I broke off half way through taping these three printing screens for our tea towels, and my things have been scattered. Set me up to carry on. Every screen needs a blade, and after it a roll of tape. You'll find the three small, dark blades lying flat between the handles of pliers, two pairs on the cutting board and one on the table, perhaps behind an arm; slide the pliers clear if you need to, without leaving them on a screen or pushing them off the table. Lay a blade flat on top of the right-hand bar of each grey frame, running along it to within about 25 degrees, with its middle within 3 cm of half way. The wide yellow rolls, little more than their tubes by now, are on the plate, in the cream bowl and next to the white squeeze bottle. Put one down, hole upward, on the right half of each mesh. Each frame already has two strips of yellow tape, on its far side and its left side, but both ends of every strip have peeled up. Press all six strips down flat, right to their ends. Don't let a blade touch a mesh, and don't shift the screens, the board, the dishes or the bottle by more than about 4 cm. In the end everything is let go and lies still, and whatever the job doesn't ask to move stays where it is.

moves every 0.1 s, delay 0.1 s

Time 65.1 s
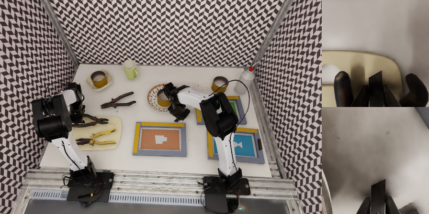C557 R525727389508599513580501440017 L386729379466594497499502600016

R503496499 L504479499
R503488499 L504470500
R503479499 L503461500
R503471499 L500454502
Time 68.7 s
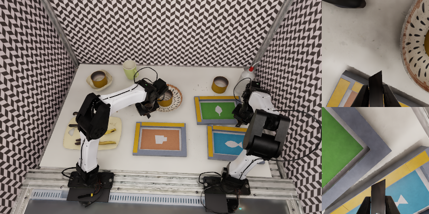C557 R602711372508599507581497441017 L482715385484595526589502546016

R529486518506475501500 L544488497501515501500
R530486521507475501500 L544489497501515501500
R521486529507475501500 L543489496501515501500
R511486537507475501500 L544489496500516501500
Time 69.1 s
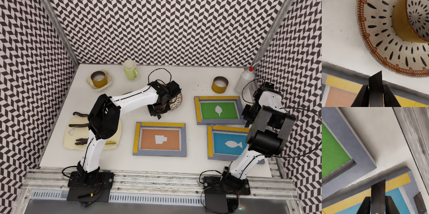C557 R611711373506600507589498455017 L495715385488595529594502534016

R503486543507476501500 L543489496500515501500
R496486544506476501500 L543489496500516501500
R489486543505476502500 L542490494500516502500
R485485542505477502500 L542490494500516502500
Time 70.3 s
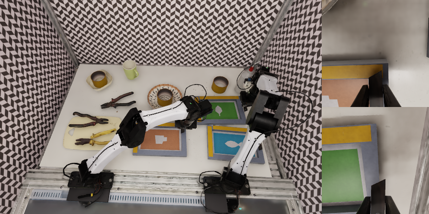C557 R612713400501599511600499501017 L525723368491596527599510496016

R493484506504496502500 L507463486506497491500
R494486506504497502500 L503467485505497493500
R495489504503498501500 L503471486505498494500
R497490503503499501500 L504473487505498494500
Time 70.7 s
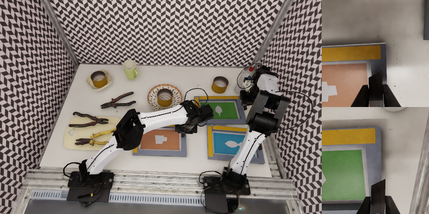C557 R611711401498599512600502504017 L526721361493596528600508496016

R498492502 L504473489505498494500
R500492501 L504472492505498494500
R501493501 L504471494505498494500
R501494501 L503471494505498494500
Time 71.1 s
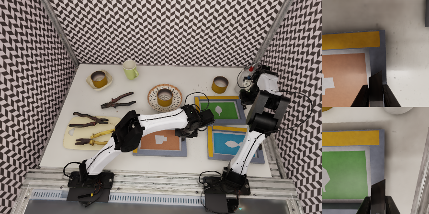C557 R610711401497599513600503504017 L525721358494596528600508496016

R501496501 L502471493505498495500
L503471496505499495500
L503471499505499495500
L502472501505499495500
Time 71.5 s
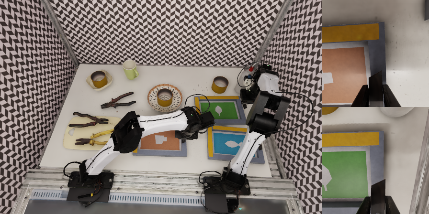C557 R610709401497599514600502504017 L526721355494596528600507496016

L502472502505498495500
L502472502505498495500
L503471502505498495500
L502474502505499496500
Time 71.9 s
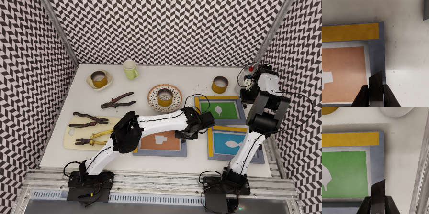C557 R610709401497599514600502504017 L526719355496596529600505497016

L501482502503499498500
L500492501
hold
L498503500
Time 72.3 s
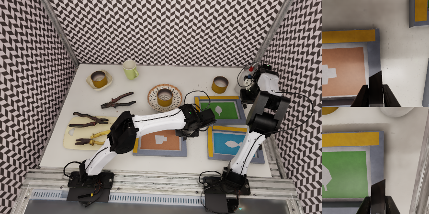C557 R610709401497599514600502504017 L527713356499595532600502498016

L499504500
L500504500
L501503500
L501504500
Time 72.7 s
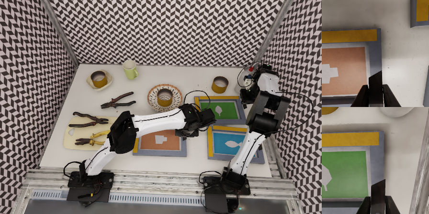C557 R610709401497599514600502504017 L526713356498595532600503498016

L501504500
L500505500
L500505500
L500505500
R500508501 L500514500
R500516502 L499522500
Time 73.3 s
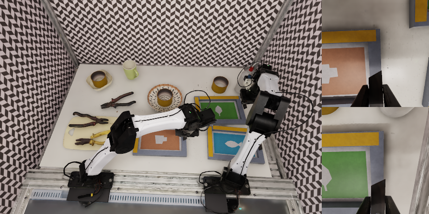C557 R610709401497599514600502504017 L527713356498595532600502498016

R499524501 L499528500
R498531499498501500500 L499532500
R497534497497501500500 L502529501
R498534498497501500500 L503527502
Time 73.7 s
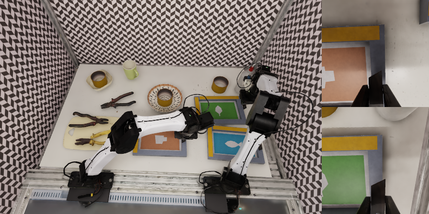C557 R610712402499599517600501504017 L525720355496595531600504498016

R498531497496501501500 L503521502
R498528496496501501500 L502515502
R498526495496501502500 L501513501
R497526493495501502500 L500513501
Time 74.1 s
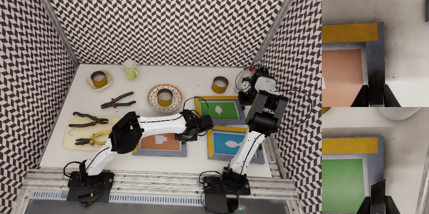C557 R610716403499598518600500505017 L526724356498595531600503498016

R497527493495501502500 L499515500
R497528492495501502500 L499515500
R497526491495501502500 L498514500
R497524492495501502500 L498512500
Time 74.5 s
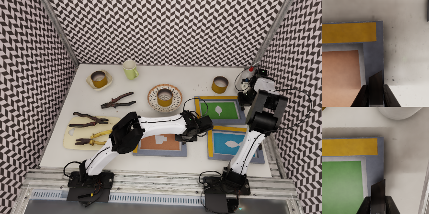C557 R610718403499598518600500505017 L527726356498595532600502498016

R497520493495501502500 L497510500
R497518492495501502500 L497509499
R497517492494501502514 L497508499499501501514
R497515492494501502511 L497506499499501501512
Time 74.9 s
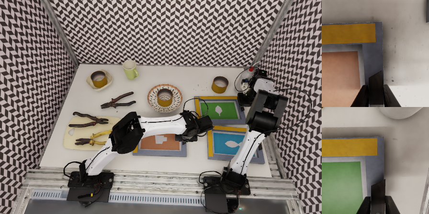C557 R611719403500598518600500505021 L527726356499595532600502498020

R497503492495501502506 L497494499499501501507
R497491493495501501500 L496481499
R495479494495501501500 L494468501
R494471495496501501500 L492458503
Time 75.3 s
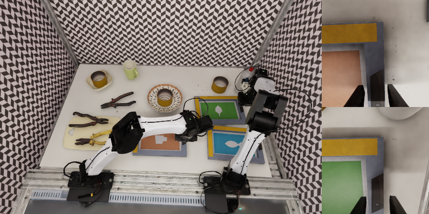C557 R611715404500598518600500505028 L527723356498595532600503498028

R482475499498501502500 L479465510500500500500
R471482503501501502500 L466472516501500501500
R465487505503501502500 L459477522
R463490513505502502500 L458481527503499499500
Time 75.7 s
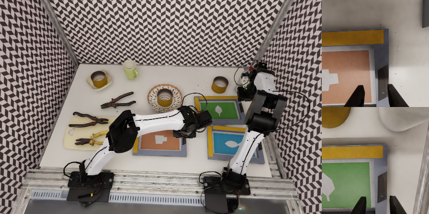C557 R605708407499598520600499506028 L520717359495595531600505499028

R466493517506503502500 L461484528504500498500
R469497520507504502500 L465486526505501497500
R471497525508504501500 L467486527506501496500
R473495530509504501500 L467485529506501496500
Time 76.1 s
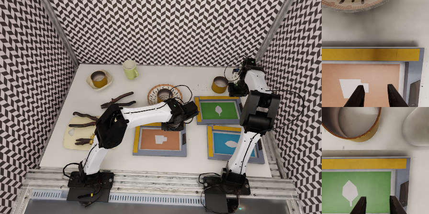C557 R595706412498597525600500506028 L508716366493595532600507502028

R475495532509504501500 L467485529506501496500
R477496537509504501504 L466485530506501496500
R478503537508504501500 L465486529506501497500
R478509535506504501500 L466487528506502497500
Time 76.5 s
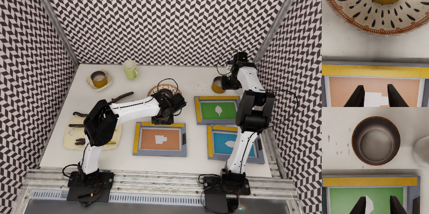C557 R585700424498593537600500505032 L495715375493594534600506505028

R478511534506504500500 L465487528507502497500
R477508536507504500500 L465487528507502498500
R478506537508504500500 L466487528507502498500
R487508527505503500500 L466486529507502498500
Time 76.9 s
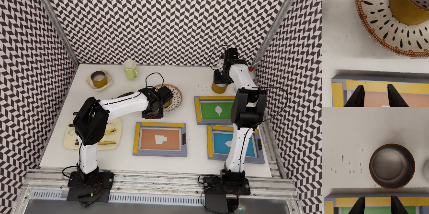C557 R578700433499590543600499505032 L485714382492593536600506507028

R496511515502503500500 L464487528506502498500
R503513507499503500500 L464487527506502498500
R504514504499503500500 L465488527506502497500
R504514504 L466488526506503497500
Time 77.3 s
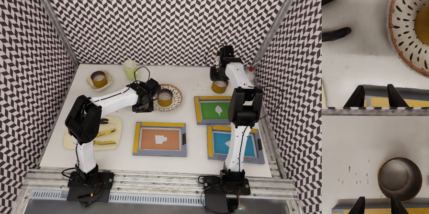C557 R575699437499588547600499504032 L471713392490592538599507510028

R504515503 L468488525506503497500
R503514502 L468488525506503497500
R502511501 L468488525506503496500
R501505500 L469488525506503496500
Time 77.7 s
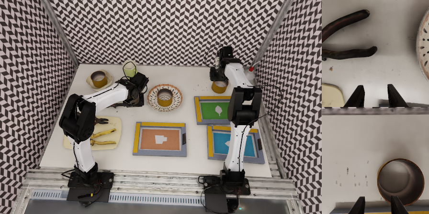C557 R576702438500589546600499502032 L459713400488591540599507512028

L468488525506503496500
L468487526507503497500
L470487526507504497500
L469487528507504497500
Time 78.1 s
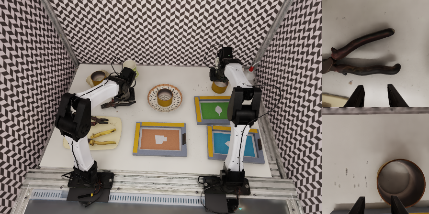C557 R576702438500588547600499502032 L448713407488590541599507514028

R500501498 L469487529508504497500
R500501498 L470486531508503497500
L471488533508503497505
L470490534507503497505
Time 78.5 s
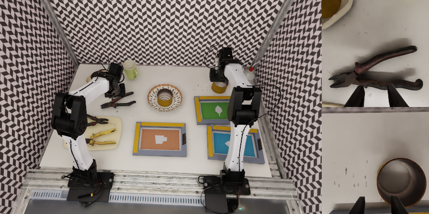C557 R576703438500589546600499502032 L435710415488589545598506516029

R500498500 L470493533507504498500
L469493532506503498500
L469492533507504498500
L470491533507503498500
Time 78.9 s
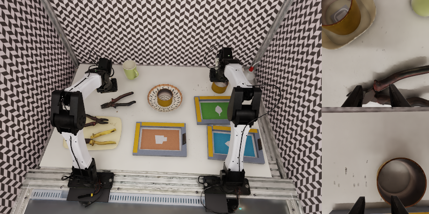C557 R576703438500589546600499502032 L424710423487588546598505518032

L468491533507503498500
L467492533507503499500
L467492531507503499500
L467493530507503499500
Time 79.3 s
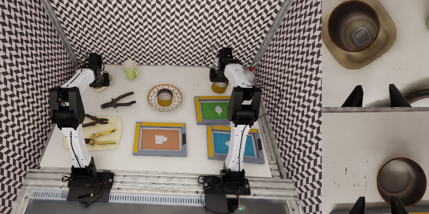C557 R576703438500589546600499502032 L412709432486586549598505521032

L467493530507503499500
L469492530506504499500
L479493523505504499500
L483494519505504498500
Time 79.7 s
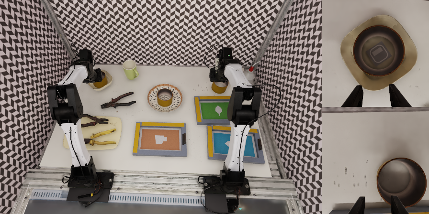C557 R576703438500589546600499502032 L402709439485585551597504522032

L487495515504504498500
L487495516504504498500
L486495515504503499500
L488496512504503499500
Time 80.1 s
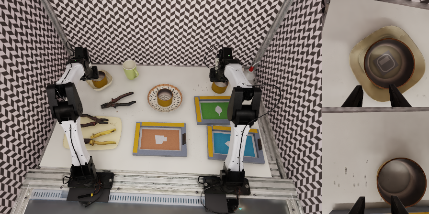C557 R576703438500589546600499502032 L397708444485584553598503522032

L491496511503503499500
L492496511503503499500
L492495511504503499500
L492496510504503499500
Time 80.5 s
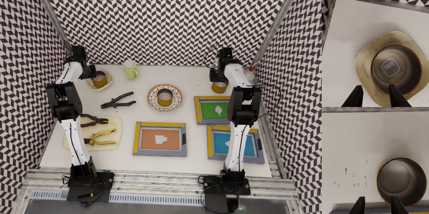C557 R576703438500589546600499502032 L395708446485584553597504522032

L492496509504503498500
L494496509504503499500
L497496508504503499500
L499496507503503499500
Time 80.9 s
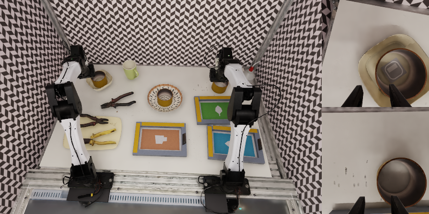C557 R576703438500589546600499502032 L392708447485584553597504522032

L499496507503503499500
L499496507504503499500
L499496506504503499500
L499496506504502499500
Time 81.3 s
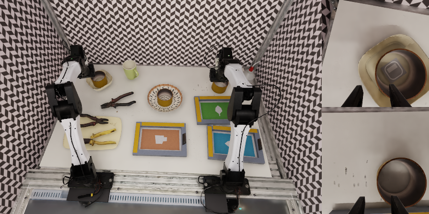C557 R576703438500589546600499502032 L393708447486583553598503521032

L499497505503501499500
L499498503
L500499502
hold
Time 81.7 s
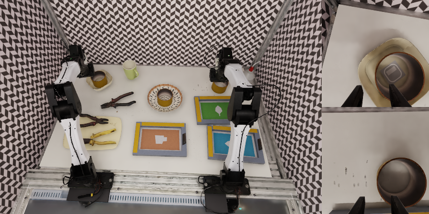C557 R576703438500589546600499502032 L392707449487582556598501520032

hold
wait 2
R501505507 L499510506
R501512514 L498520513
R502518518 L498528516
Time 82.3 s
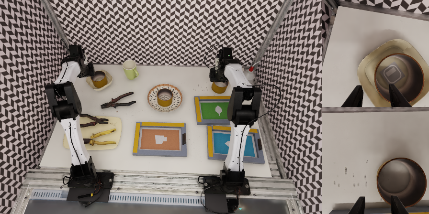C557 R576702438500588547600499502032 L392709450488582556598501520032

R502527521 L498529515
R502539516 L498525513
R502542513496500500500 L498520514
R502540512 L498515512503500501500
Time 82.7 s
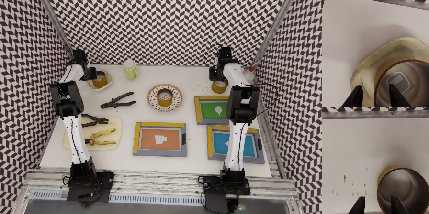C557 R576706442500588548600499502032 L392720452488584554598501520032

R502536513 L499513508
R502532512 L499508506502500501494
R502530509 L500507503501500500494
R502527507500500500494 L500507500500500500488
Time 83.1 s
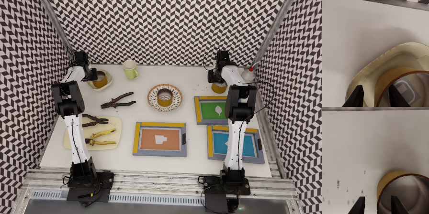C557 R576713445500588547600499502032 L391722455488582556598501520027

R502526505499500500494 L501507499499500500488
R502526502497500500488 L501506498499500500488
R502524501497500500488 L501505498499500500490
R502523500497500500488 L501505498499500500492
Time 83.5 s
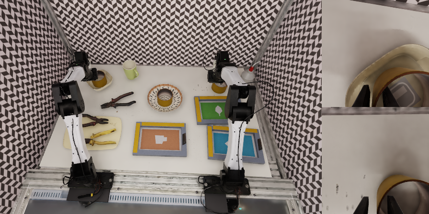C557 R576713446500587549600499502019 L391723456488581557598501520013

R502523500496500500491 L501504497498500500493
R502523499496500500492 L501504497498500500495
R502522499496500500494 L501503497498500500495
R502521499496500500495 L501493497498499500504
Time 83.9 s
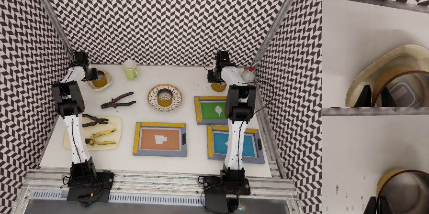C557 R576713446500587549600499502004 L391723456488581557598501520011

R502521499496500500500 L501483497
R502511499496500500500 L501472497
R502502499496500500504 L501461500
R502492499496500500500 L500455500
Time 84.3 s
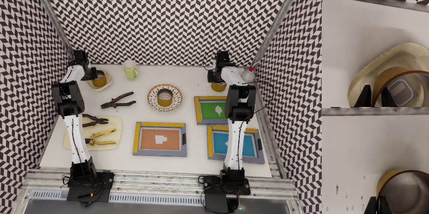C557 R576713446500587549600499502004 L392720455488583555598501519011

R502482501497500500500 L501455499
R502478501 L506456493499500500500
R502478499496500500500 L510457489499501500500
R502483496496500500500 L522470480498504500500
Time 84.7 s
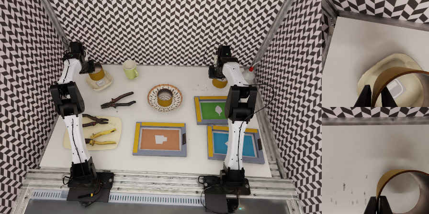C557 R576703447500587550600499502004 L391708456488581557598501520011

R503488493495500500500 L532474473499508500500
R503495491494500500500 L540471470501510500500
R506501480494501500500 L546466476505513501500
R509505471496502500500 L547464482509513501500
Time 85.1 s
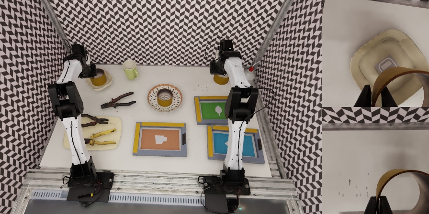C557 R576696446500587549600499502004 L398709446491586550599502514011

R511509462497503500500 L545469482509513500500
R512501464502503500500 L543472481508513500500
R512493472507503499500 L542474481508512500500
R511493475508503499500 L543474480508512500500
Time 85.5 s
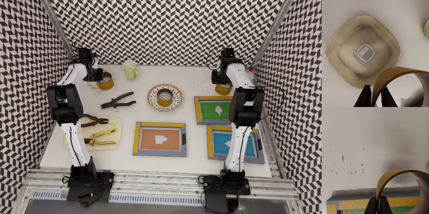C557 R578702430500592540600499500004 L410707438498586551600501502011

R511497475507503499500 L544475479508513500500
R512501474506504500500 L544476480508513500500
R513503472505504500500 L543478479507513499500
R513503472505504500500 L543480479507512499500
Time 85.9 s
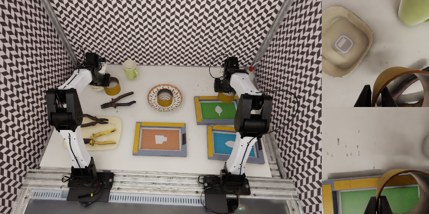C557 R580703416502591542600499498004 L424706428505585552599501488011

R512503472505504500500 L543482478506512499500
R511503472505504500500 L543482477506512499500
R508501484505503500500 L543483477506512499500
R506498497504502500500 L542483476506512499500
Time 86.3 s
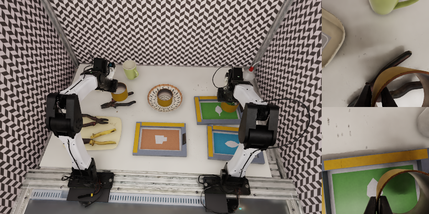C557 R582706403503590543600499494004 L436707420511585551597501477011

R504496508504501500500 L542484476506512498500
R503498508503501500500 L542485476506512498500
R503499507 L542485476506512498500
R503499506 L542486476505512498500
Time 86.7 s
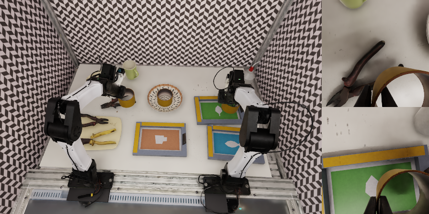C557 R583705404503589545600499494004 L448708411518585550594501465011

R502499505 L542486475505512498500
R502500504 L541487475505511498500
R501500503 L540487474505511498500
R500501502 L540488474505510498500
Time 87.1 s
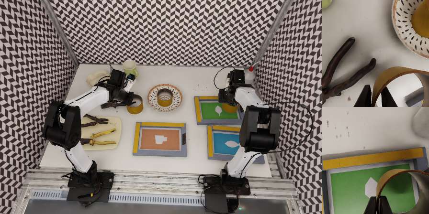C557 R583704404504589546600499494004 L459708403524585548589501454011

R500501502 L539488475505510497500
R500501502 L538488475505509498500
L538488476504508497500
R500502500 L538489476504508497500
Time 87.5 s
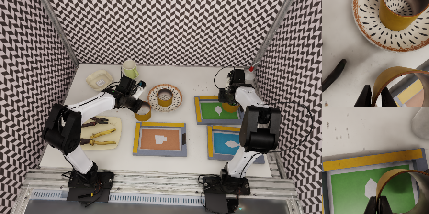C557 R583704405504588547600499493004 L473710393531584543581501441011

R500502499 L537489475504508497500
R500502499 L536490475504508497500
R500502499 L537489475504507497500
L537489476504507497500
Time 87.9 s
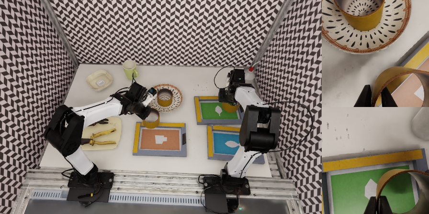C557 R583704405504589546600499493004 L485711384537584539573500431011

L537490475504507497500
L537492475503507498500
L534494477502507498500
L525495485502504498500
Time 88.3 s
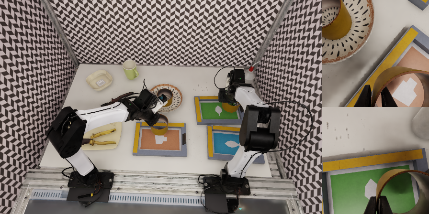C557 R583704405504589546600499493004 L495710376542583536565501424011

L521495489502502498500
L520493492502502498500
L522492491502502498500
L521492493502502498500
